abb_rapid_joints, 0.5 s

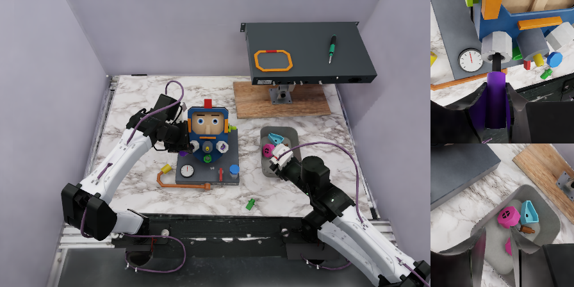R joints 33 29 24 -15 0 -26, 219 -177 168, 78 52 -35, 62 -67 41, 30. L joints -26 78 73 -57 12 -28, 251 134 191, 34 -37 -87, -7 -93 36, 22. Camera -164 42 956, 49 -1 -87, -1 -100 1
T_ROB_R: MoveAbsJ [33.2,29.1,23.8,-14.6,0.2,-26.0], vmax, fine, tool0;
T_ROB_R: g_MoveTo 30.2;
T_ROB_L: MoveAbsJ [-25.9,78.3,73.4,-56.5,11.6,-28.0], vmax, fine, tool0;
T_ROB_L: g_MoveTo 21.9;

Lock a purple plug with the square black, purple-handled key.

T_ROB_R: g_MoveTo 31.9;
T_ROB_L: MoveAbsJ [-35.2,82.5,78.7,-60.2,-1.6,-11.8], vmax, fine, tool0;
T_ROB_L: g_MoveTo 8.6;
